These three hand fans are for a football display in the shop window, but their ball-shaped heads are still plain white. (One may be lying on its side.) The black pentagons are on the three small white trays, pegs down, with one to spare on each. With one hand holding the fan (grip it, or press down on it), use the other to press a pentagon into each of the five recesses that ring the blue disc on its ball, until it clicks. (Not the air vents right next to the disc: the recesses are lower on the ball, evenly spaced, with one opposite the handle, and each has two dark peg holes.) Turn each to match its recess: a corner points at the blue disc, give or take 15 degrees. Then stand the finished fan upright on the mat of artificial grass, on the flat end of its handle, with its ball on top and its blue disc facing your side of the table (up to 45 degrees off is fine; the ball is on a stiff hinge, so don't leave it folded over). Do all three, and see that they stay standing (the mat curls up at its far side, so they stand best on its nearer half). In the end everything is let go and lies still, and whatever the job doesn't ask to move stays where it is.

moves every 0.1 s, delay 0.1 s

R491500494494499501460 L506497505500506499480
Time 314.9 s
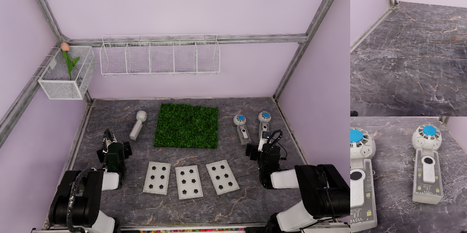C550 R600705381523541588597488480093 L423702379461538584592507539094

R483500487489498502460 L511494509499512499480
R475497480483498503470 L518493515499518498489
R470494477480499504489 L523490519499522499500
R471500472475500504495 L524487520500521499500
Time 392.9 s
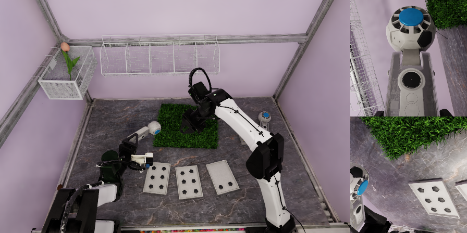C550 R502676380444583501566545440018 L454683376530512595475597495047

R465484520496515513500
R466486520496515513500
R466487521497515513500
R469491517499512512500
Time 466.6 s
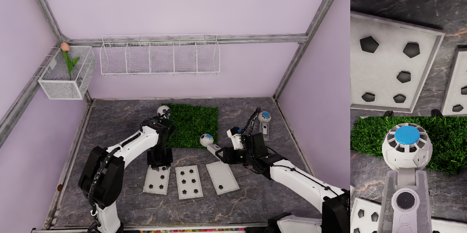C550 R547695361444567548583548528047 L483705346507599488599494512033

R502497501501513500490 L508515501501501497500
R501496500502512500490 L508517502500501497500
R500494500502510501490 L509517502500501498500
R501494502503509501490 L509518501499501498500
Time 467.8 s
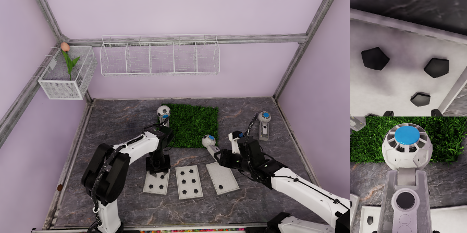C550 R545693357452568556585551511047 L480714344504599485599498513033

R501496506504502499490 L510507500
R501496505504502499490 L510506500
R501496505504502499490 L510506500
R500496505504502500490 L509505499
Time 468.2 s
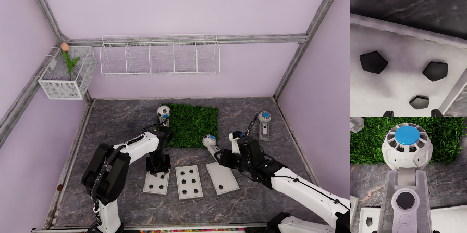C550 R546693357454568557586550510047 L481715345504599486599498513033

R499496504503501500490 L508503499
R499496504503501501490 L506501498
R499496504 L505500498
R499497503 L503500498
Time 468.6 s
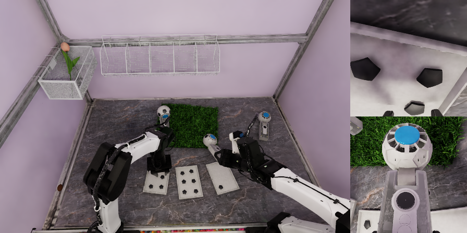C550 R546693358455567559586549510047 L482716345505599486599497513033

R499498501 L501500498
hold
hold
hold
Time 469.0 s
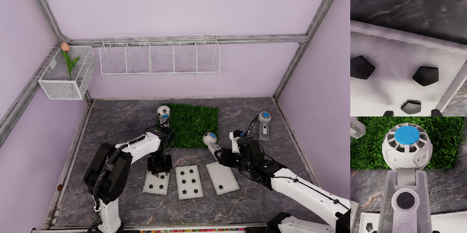C550 R545692359454566560586550511047 L483716345506599485599496513033

hold
L500504497498501502500
L500509495496501503500
L499512494495501503500
L498512495495500503500
L497509496496500503500
L496512495495500503500
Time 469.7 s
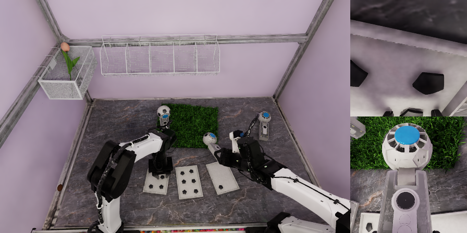C550 R545692359454566560586550511047 L483719344504598482599498512033

L496512495495500503500
L496512495496500503500
L497510496497500502492
L497509496497500502492
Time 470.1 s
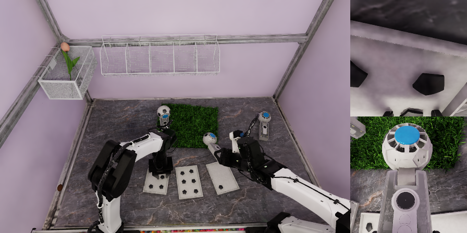C550 R545692359454566560586550511047 L483719344503598481599499512029

L498509497497500502491
L499508498498500501495
L499508498498500501494
L499508498
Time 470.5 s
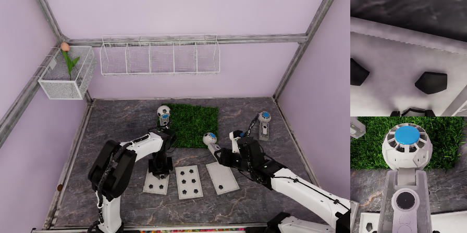C550 R545692359454566560586550511047 L482719343503598480599499512020

L499508498499500501492
L498508499499500501494
L498508499499500501495
L498508499499500501495
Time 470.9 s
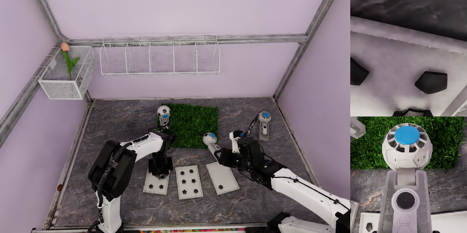C550 R545692359454566560586550511047 L483719343503598480599500512018

L498507499499500501495
L499502500499500501505
L501497501
L501487501
L500478501501500500500
L507460504505498499500
L515444508510497497500
L527431514515496495500
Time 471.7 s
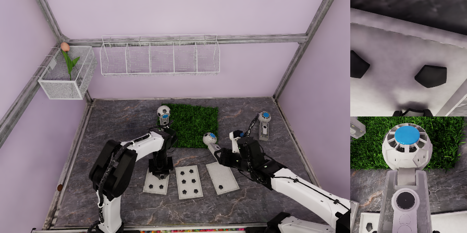C550 R545692359454566560586550511047 L484715343502598480599500513018

L533426517517496494500
L537431518516495495500
L537438518515494496500
L538444518515493497500
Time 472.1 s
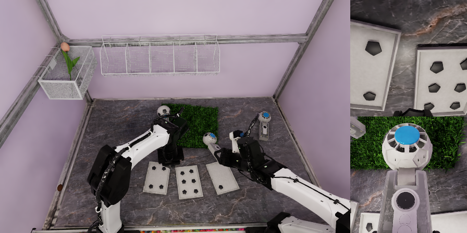C550 R545692359454566560586550511047 L499696350511599497598489514018

L538451519514492498500
L535461520513493499500
L531467519512493499500
L525470518511493499500
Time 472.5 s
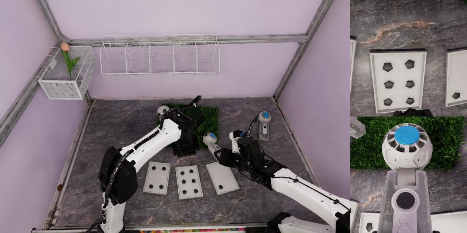C550 R545692359454566560586550511047 L514685356515598510597483516018

L526471520512494499500
L528472521512494498500
L528474521512495498500
L528482523512495498500
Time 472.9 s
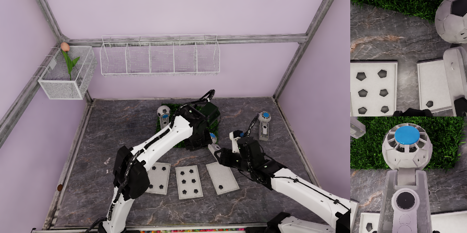C550 R545692359454566560586550511047 L524681361517597518596480518018

L527488524513494498500
L524492525512494499500
L515490519510495499500
L507494517509496499500
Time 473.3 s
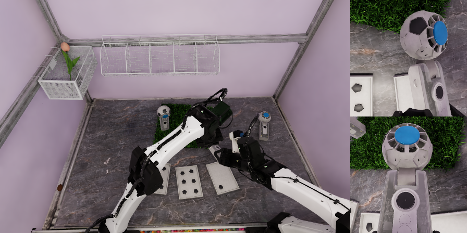C550 R545692359454566560586550511047 L535682366517595526595477519018

L499497514508497499500
L499499515508497498500
L501493516508498496500
L503483518510498494500
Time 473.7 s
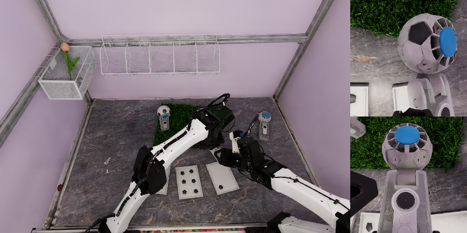C550 R545692359454566560586550511047 L536690368513596526596481521018

L503478517510498494500
L502480516510498494500
R498497502 L501479516510498495500
R497496502 L501480516510498495500
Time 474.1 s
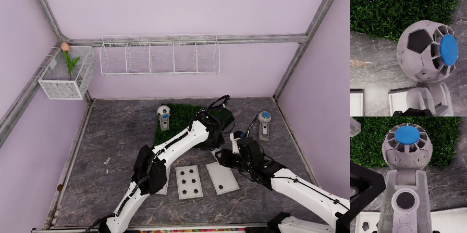C550 R546693358456568559587549509047 L537693369514595528596480521018

R496494503502499502490 L501479516510498495500
R496493503502499502490 L501478515509498495500
R496493503502498502490 L501477514508498495500
R495493504503498502490 L500476513508498495500
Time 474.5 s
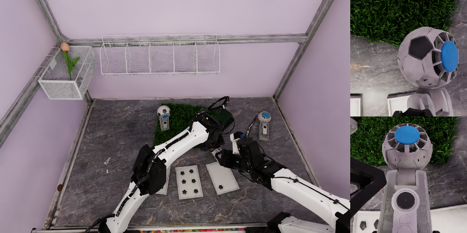C550 R547694358457568559587548508047 L537694370514595529596479521018

R495493504503498502490 L501476513508498495500
R496493503503498502490 L500476513508498495500
R496493503503498502490 L500476513508498495500
R496494503502498502490 L501477512507499495500
R497497500 L502481509506499496500
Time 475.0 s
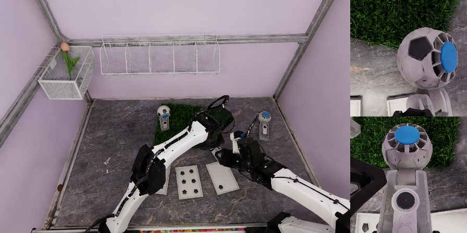C550 R546693359455566560586550510047 L537692371515593532595477521018

L500487504503500498500
R504503499498502498490 L500492500
R505504500498503497490 L499494498
R506505499498503497490 L499495498
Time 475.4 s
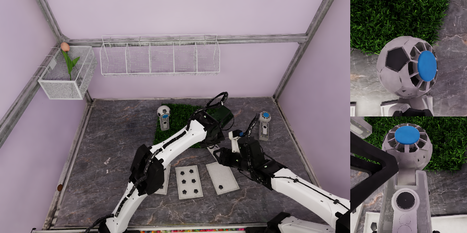C550 R544691359451564560584552514047 L538689374518592536594474521018

R506506499498503497490 L499495498
R506507498497503497490 L498497498
R505506498498502497490 L498499497
R504505498498502498490 L498502497
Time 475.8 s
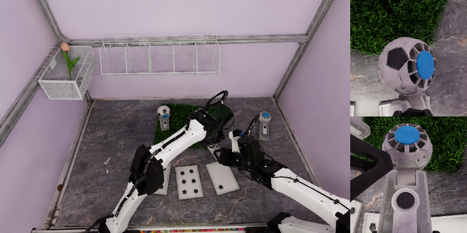C550 R545691359453565560585551513047 L538688374518591537594473521018

R502503499 L499502498
L499501499
L500501499
hold
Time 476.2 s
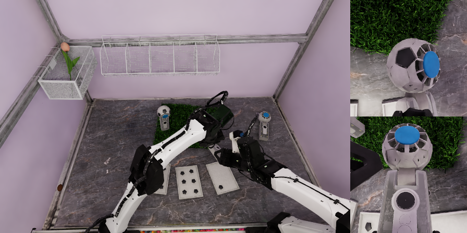C550 R546692359455566560586549511047 L537688373517592536594474521018

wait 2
L503504499
L504506499
L505508499
L504510502
L503512504
L502515505
L501516505
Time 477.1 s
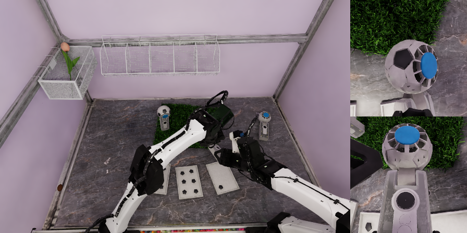C550 R546692359455566560586550510047 L538687374518591537594473520018

L502516503
L502514502
L501515502
L501515502
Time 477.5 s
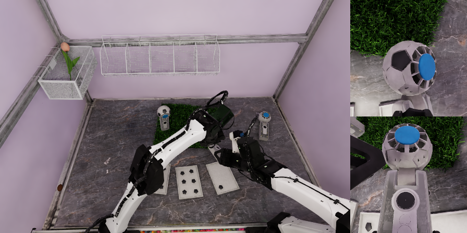C550 R546692359455566560586550510047 L538688374519591537594472520018

L501515502
L501514502
L500513501
L500512501
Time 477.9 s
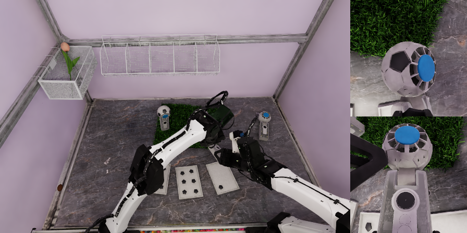C550 R546692359455566560586550510047 L538688375519591537594472520018

L500511500
L500508499
L500503499
hold
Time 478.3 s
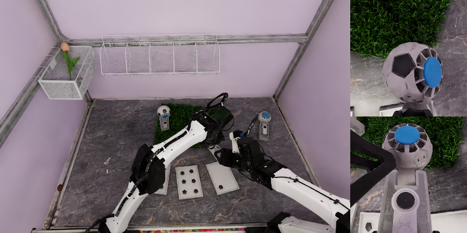C550 R546692359455566560586550510047 L538692375518592536594474520018

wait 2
L500500501
L500501501
L500502502
L500503502
L500504503
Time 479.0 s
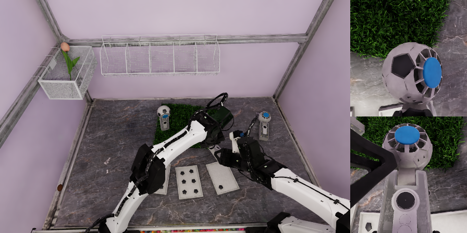C550 R546692359455566560586550510047 L538691375518592536594473520018

L500505503
L500506503
L501506504
L501507504
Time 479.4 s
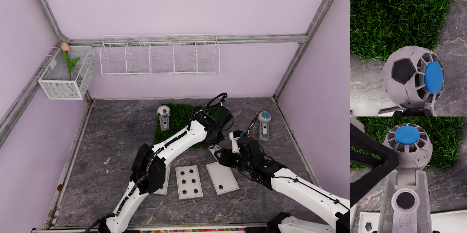C550 R546692359455566559586550510047 L538693376518592536594474520018

L502508505
L502509507
L502511509
R499498500 L501509508
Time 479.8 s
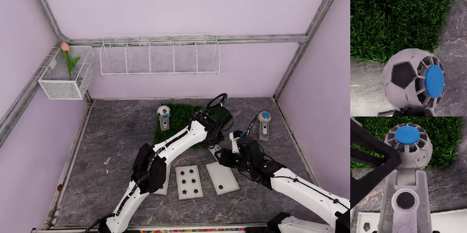C550 R546693358456567559587549510047 L539694377518592536594474520018

R499497501 L500505506
R498495501 L499503506
R498495501 L499503506
R498495501 L499502506
R498495501 L500499502
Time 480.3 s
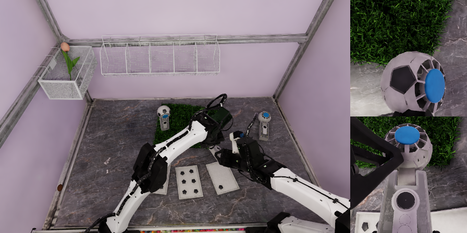C550 R546693358456568559587548509047 L539696377519592535594474520018

R498496501 L500496498
R497496501 L498495497
R497496501 L496494496
R497496501 L496494496
R497496500 L496495496
R497496500 L496495496
R497496500 L496495496
R498496501 L496495496
R498496501 L496495496
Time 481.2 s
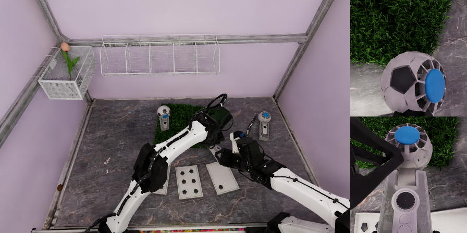C550 R546693358457568559587548509047 L539696377519592535594473519018

R498496501 L497495496
R499496501 L499495497
R500497502 L500495498
R501498502 L500497498
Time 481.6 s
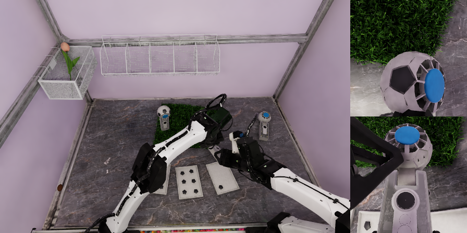C550 R546693358455567559586550510047 L538695377518592536594474520018

L499498499
L500499499
L500500498
hold
